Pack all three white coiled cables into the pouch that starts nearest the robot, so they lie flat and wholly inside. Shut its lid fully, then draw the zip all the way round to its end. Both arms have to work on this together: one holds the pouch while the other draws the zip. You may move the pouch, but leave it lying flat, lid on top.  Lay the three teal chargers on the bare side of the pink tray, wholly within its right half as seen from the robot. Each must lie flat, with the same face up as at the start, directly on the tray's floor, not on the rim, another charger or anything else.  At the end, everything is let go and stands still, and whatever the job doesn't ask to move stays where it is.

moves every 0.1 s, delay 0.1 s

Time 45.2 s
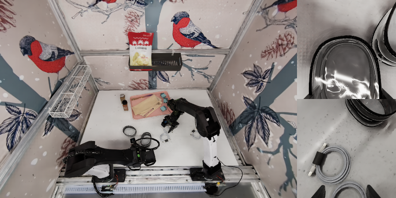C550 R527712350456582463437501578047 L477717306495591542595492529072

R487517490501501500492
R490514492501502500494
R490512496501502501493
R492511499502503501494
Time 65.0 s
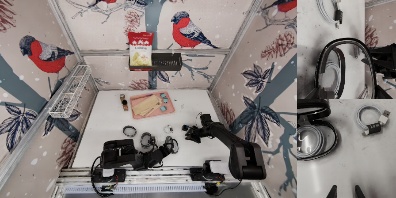C550 R566711337446583517530501595022 L531710317572533561539408504071

R563500521499520501510
R565500523500520501506
R552500519501516501500
R538500514501512501500
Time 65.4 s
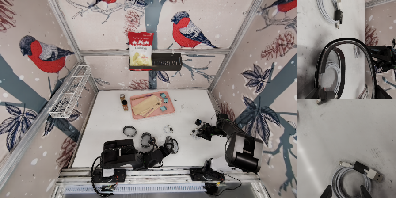C550 R593712345454583531558502581033 L531710317572533561539408504071

R517499506501505501500
R505498503
R500498502
R499498501
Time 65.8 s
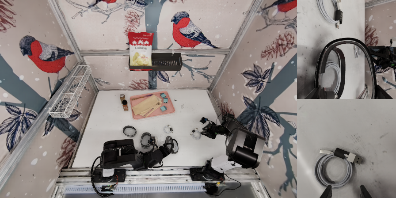C550 R597712347456583533562502579033 L531710317572533561539408504071

R499498501
R499498501
hold
hold
hold
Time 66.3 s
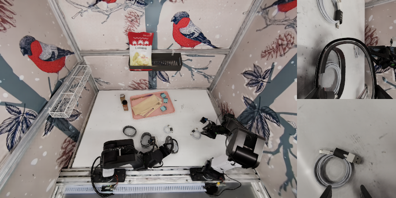C550 R598712347456583533561501579033 L531710317572533561539408504071

R498499500
R498499500
R498500499
hold
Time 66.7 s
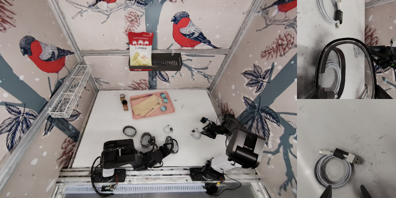C550 R597712347455583533561501579033 L531710317572533561539408504071

hold
hold
R498504503
R497509508501501499500
R493515511
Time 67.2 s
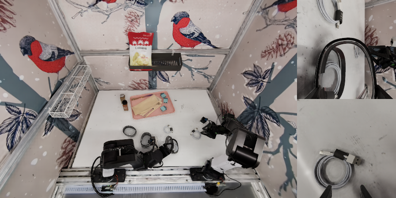C550 R597712348455583533561501579033 L531710317572533561539408504071

R491518512
R491518508499501500500
R495517506
R497515505
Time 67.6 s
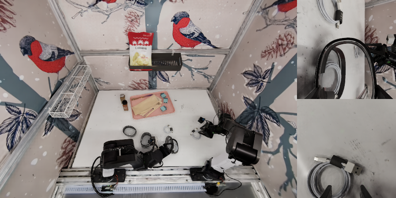C550 R595717350454582534560501580033 L531710317572533561539408504071

R497514503
R497512501
R498512500
R498512498
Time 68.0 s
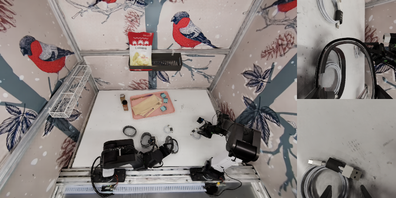C550 R594719351454582534561501579033 L531710317572533561539408504071

R498514497
R497513497
R498510498
R498506499
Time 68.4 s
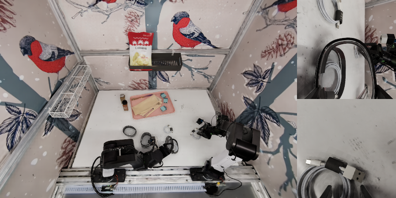C550 R594722351454582534561501579033 L531710317572533561539408504071

R499505499498501499495
R498505499498501499495
R498505498498501499492
R499504498498501499492
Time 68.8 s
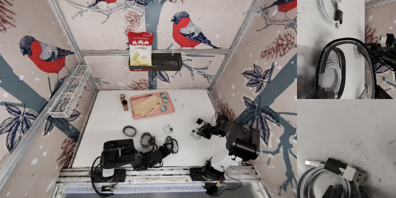C550 R594722351454582534561501579028 L531710317572533561539408504071

R501504498499501499492
R502503499499501499492
R501502499499500499492
R501502499499500499492
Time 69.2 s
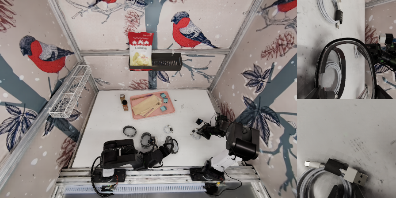C550 R594723351455582534562501579015 L531710317572533561539408504071

R500501498499500500494
R500501498499500500495
R500501498499500500495
R500501498499500500495
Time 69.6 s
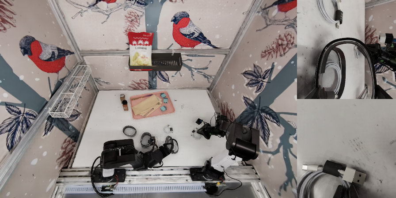C550 R594723351455582534562501579007 L531710317572533561539408504071

R500501498499500500495
R500501498499500500495
R501501498499500500495
R500501498499500500506
R500486498501499499500
R499470497502499499500
R488462492503493499500
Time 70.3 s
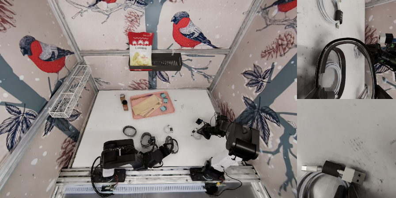C550 R593722349455583532562503578006 L531710317572533561539408504071

R478455492506488500500
R457467483507479502500
R442480472505474505500
R432491463502470507500
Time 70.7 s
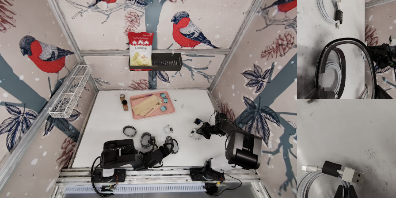C550 R583713345452584527548500588006 L531710317572533561539408504071

R429496458501469509500
R440495467502474509500
R451493475503479509500
R470490489504488507500
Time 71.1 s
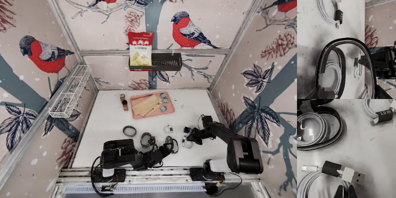C550 R565716332444583508521506598006 L531710317572533561539408504071

R483488499505494507500
R491488504505498506500
R492488505505499506500
R492488505505499506500
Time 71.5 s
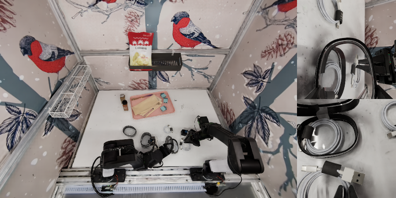C550 R561716330443582503515506599006 L531710317572533561539408504071

R492488505505499506500
R493490505504499505500
R495493504503499504500
R497496503502499503500
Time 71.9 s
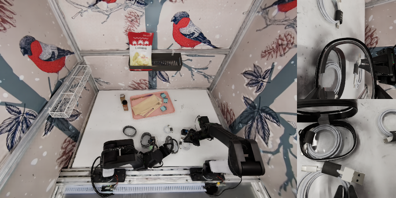C550 R560714330440580505514505599006 L531710317572533561539408504071

R499497503
R500498503
R501499503
R501499503
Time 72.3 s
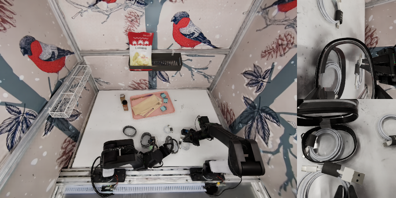C550 R559713330438578505513504599006 L531710317572533561539408504071

R501499503
R501499503
R501500502
hold
hold
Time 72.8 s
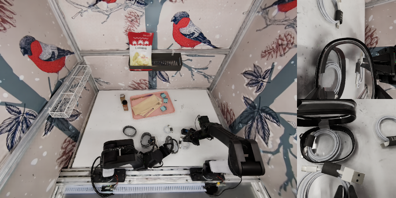C550 R559713331438578506513503599006 L531710317572533561539408504071

hold
R494501502500502500500
R487501505500504501500
R475503503500504502500
R467504500499503503500
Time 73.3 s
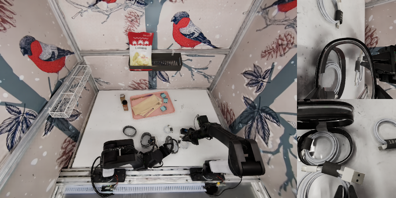C550 R556713332438578507513501599006 L531710317572533561539408504071

R463506496498503504500
R463506497498504504500
R469507498499504504500
R474509500499504503500
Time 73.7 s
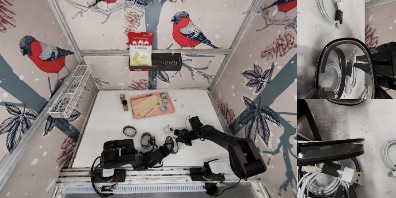C550 R543714330434575504509503600006 L531710317572533561539408504071

R486514501499505501500
R494519500498504499500
R503519499497505497500
R508517498498505495500
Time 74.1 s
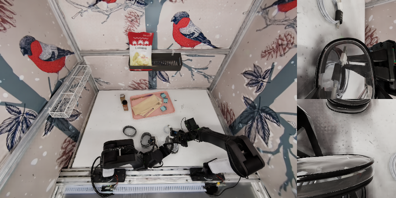C550 R539716330433574504510504599006 L531710317572533561539408504071

R507513497499504491500
R505513496500503488500
R503510496500502488500
R502508497500502489500
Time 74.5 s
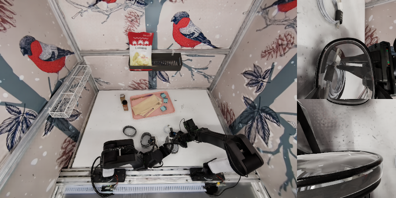C550 R539719329437577504511503599006 L531710317572533561539408504071

R504505500500503492500
R504504501500503494500
R505503501500504495514
R504503501500503496509
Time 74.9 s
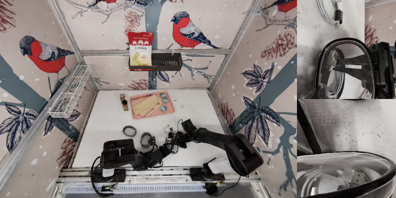C550 R539720328441580504511503599010 L531710317572533561539408504071

R504503501501503496500
R503502501501503497500
R503503501501502498500
R502505500
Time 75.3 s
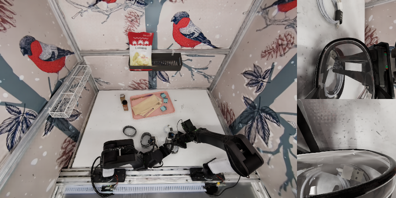C550 R540720329443582506512502599015 L531710317572533561539408504071

R502506502
R502505504
R502505507
R501504510
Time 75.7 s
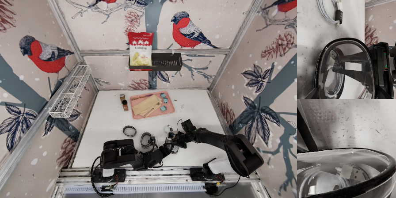C550 R540721329443582505513502599015 L531710317572533561539408504071

R501503509
R501503506
R501503504
R501503504
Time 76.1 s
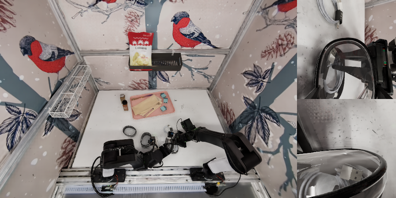C550 R540721330444582505513503599015 L531710317572533561539408504071

R501503504
R501503504
R501502503
R501502503
R502502503
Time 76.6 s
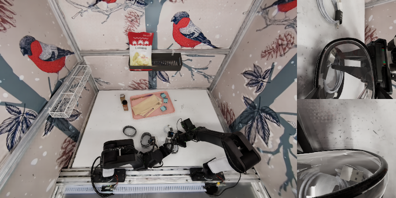C550 R539721330443582504512503599015 L531710317572533561539408504071

R502502503
R502502503
R501501503
R501501503
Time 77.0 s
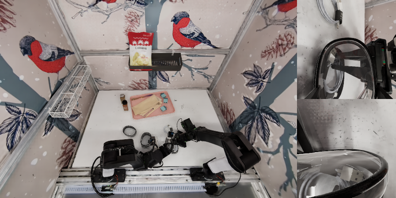C550 R539721330442582504512503599015 L531710317572533561539408504071

R501501503
R501501502
R501501502
R501501502
R501501502
R502501502
R501501502
R502501502
R502501501
R501491498501500500500
R501480494501499502500
R510476492501498502500
R516474488498497503500
R524475485495496504500
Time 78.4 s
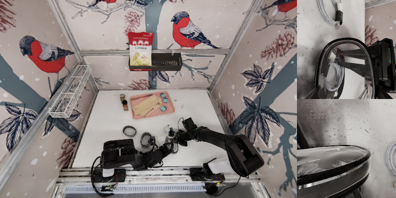C550 R544717333445582512515496599015 L531710317572533561539408504071

R528476481492496505500
R521470480491496506500
R510464480491495508500
R493459491493496509500
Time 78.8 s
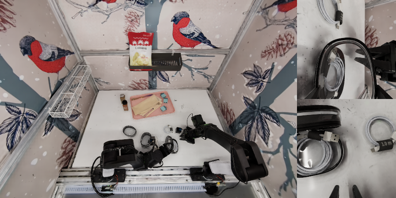C550 R555713336449585514520495598015 L531710317572533561539408504071

R483457502494498510500
R472467525495502509514
R465480543494505508514
R462502545492506507513
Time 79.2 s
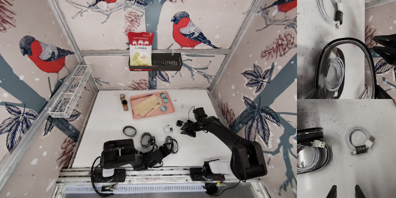C550 R554703345449584517521493597024 L531710317572533561539408504071

R464514544493508506506
R472521528494506506500
R476522516494504507500
R481510503495501508500
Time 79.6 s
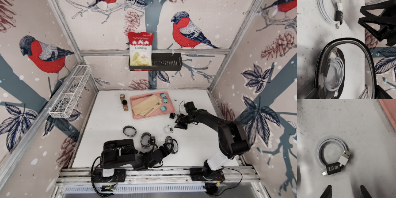C550 R548711360453586518529496596033 L531710317572533561539408504071

R483499496496499508500
R484491491497498508500
R484491489496497508500
R484491487495497508500
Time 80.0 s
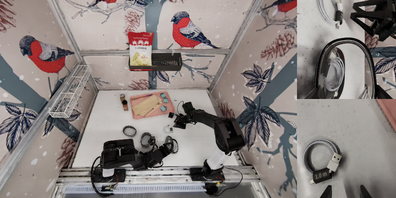C550 R548715364454586520532496595033 L531710317572533561539408504071

R484491486495497508500
R486492486495497508500
R488492488495497508500
R492492491496498507500
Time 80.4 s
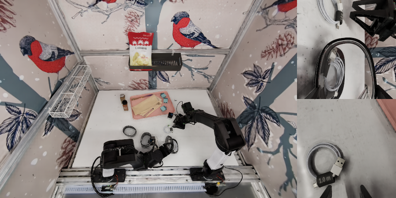C550 R545714362451585517531499595033 L531710317572533561539408504071

R494493493498498505500
R496494497499499503500
R498496499
hold
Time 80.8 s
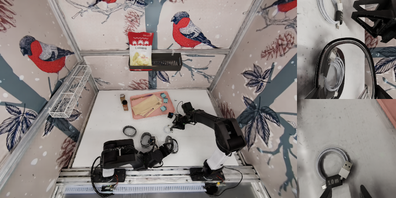C550 R544713360447584515530502595033 L531710317572533561539408504071

hold
hold
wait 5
R498502500501494500500
R495505499501489499500
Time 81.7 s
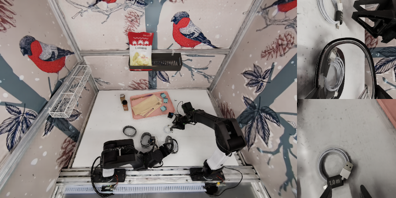C550 R543712360447583515530502596033 L531710317572533561539408504071

R490509499500482500500
R486517498499477499500
R485521496497473499500
R485522494497472499500
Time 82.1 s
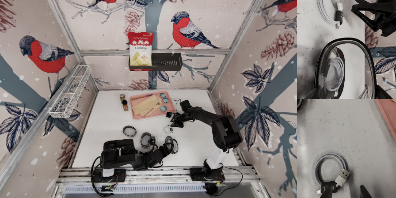C550 R540713363445583509516499599033 L531710317572533561539408504071

R485520496498473500500
R487518496498476501500
R492516494498482501500
R496517491497488501500
